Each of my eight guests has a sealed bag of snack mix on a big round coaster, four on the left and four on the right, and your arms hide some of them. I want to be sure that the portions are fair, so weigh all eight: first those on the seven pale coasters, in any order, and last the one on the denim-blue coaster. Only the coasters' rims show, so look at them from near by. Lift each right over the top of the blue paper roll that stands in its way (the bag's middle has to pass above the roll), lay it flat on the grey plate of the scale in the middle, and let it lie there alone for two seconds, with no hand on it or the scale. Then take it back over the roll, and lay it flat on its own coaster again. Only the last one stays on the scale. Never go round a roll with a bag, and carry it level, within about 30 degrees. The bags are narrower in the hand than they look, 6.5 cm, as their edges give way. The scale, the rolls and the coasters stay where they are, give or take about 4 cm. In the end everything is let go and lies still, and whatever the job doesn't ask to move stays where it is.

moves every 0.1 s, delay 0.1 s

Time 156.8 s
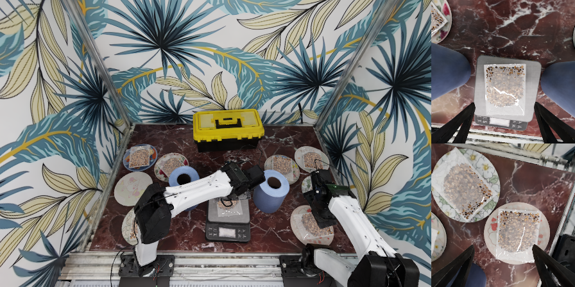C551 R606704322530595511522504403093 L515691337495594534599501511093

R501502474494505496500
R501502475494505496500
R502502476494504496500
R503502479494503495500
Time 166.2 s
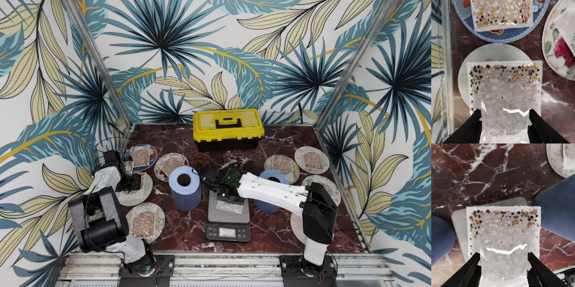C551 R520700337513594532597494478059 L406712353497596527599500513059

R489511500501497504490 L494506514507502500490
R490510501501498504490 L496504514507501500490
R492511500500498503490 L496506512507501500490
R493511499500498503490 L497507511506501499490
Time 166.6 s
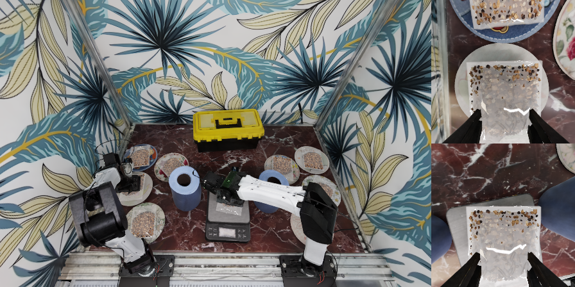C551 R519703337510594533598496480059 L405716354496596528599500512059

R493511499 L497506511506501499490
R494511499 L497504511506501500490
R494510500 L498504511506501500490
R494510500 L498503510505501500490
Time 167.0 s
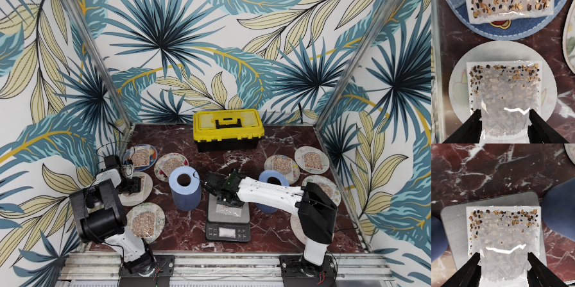C551 R519706337509594533598497481059 L404719355496596529599500511059

R494507500 L498501510505500499490
R495505500 L499501508504500499490
R495502500 L499501507504500499490
R495502499 L499500507504500499490
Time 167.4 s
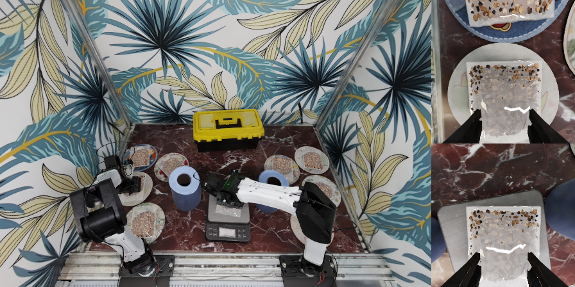C551 R518707337509594533598497481059 L404719356496595530599500511059

R496502499 L499500506503500499490
R496502499 L500500506503500499490
R497502499 L500500505
R497501499 L500500504
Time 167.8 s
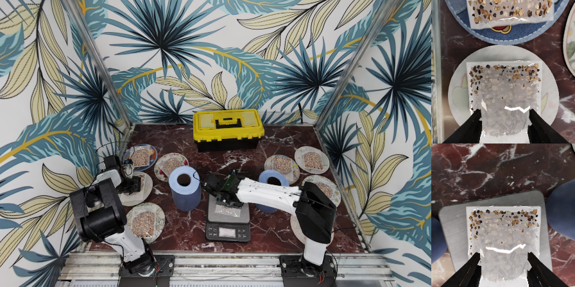C551 R518707337508594533598498481059 L404719356497595532599500511059

R498501499 L501500502
hold
hold
hold
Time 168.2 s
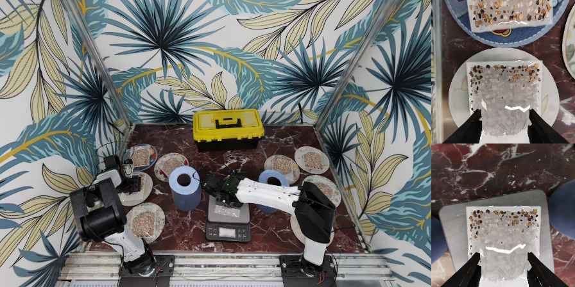C551 R517708337508594533598498482059 L404719357497594533599500511059

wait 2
R500499500500500500536 L501499501500500500536
R500499500500500500536 L501499500500500500536
R500488500500500500524 L500486502500500500524
R501477500 L500473502
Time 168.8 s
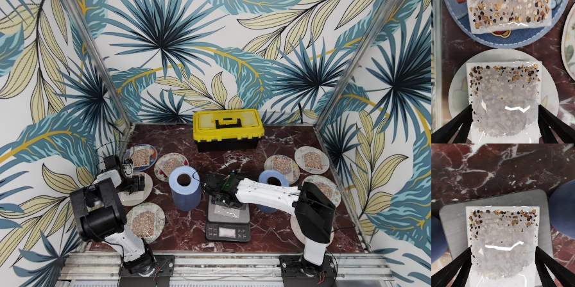C551 R517708337508594533598498482093 L404719357497594533599499511093

R500462500 L499467512
R500451500 L496462524502499501500
R503448498 L495465527502498501500
R506461497 L498478531500497500500
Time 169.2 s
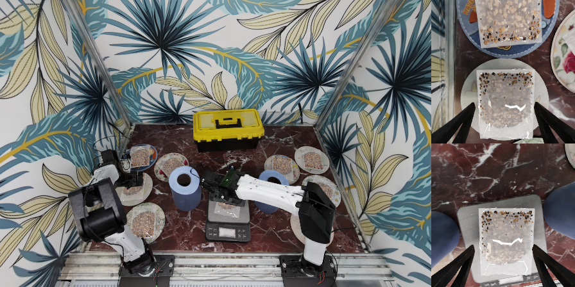C551 R515698338507594533598499482093 L402710363496593535599499512093

R509475496 L499490534497496500500
R509486496 L499493538496496500500
R506489498 L497489540497496501500
R503489499 L495484540498495502500
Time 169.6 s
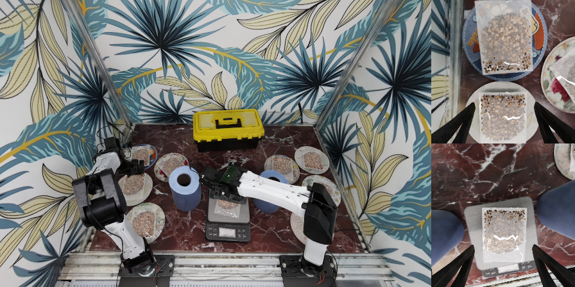C551 R517694337509594532598497482093 L403709376498594534599497513093

R501489500 L495484539499495502500
R500490501 L497489524498495502500
R499494501 L498493520497495502500
L498494518496495502500
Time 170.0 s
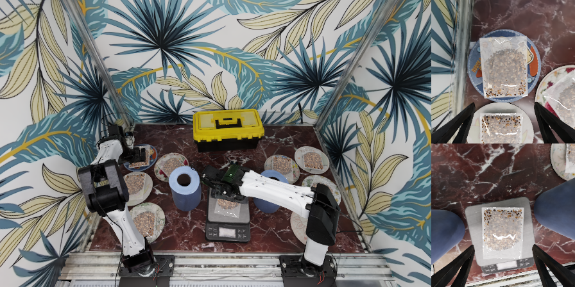C551 R517691337507594533598499482093 L402706387497594534599497516093

L497493523498496502500
L497493516498497503500
L497494511498497502500
L497494510498497503500
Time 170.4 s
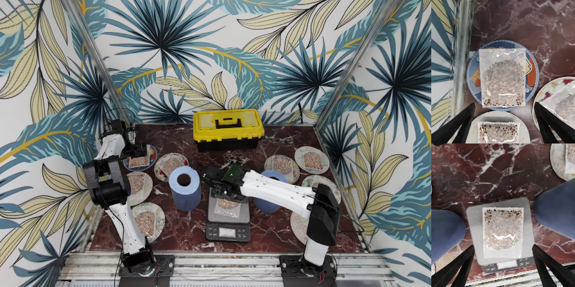C551 R517691337507594533598499482093 L402706394497594534598497517093

L497493512498498503500
L498493511498498503500
L498494509498498503500
L497494507498498503500
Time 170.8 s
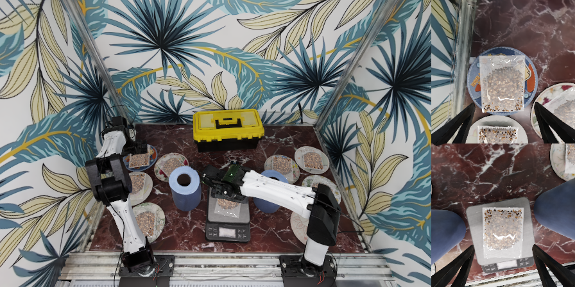C551 R517691337507594533598499482093 L402705398497594534598497518093

L497495507499498503500
L497494508499498503500
L498494506499499503500
L498494504499499503500
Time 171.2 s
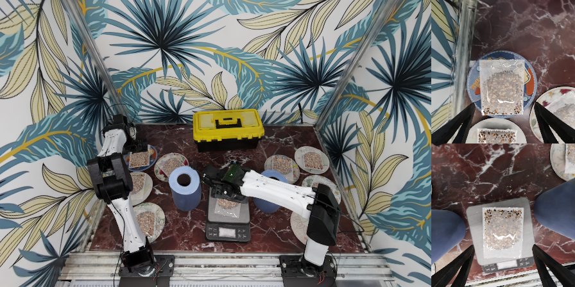C551 R517691337507594533598499482093 L402705400496594533598497519093

L498495501499499503500
L498495501499499503500
L497495501499499503500
L497495501499499503500
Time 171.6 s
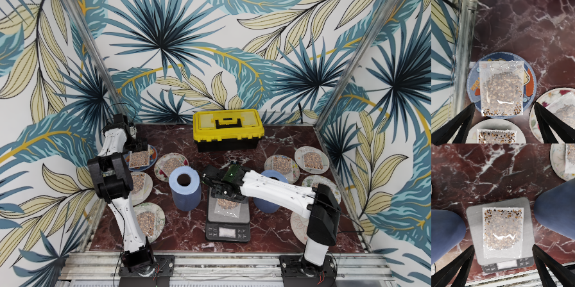C551 R517691337507594533598499482093 L402705400496594533598497519093

L498496501
L499498500
hold
hold
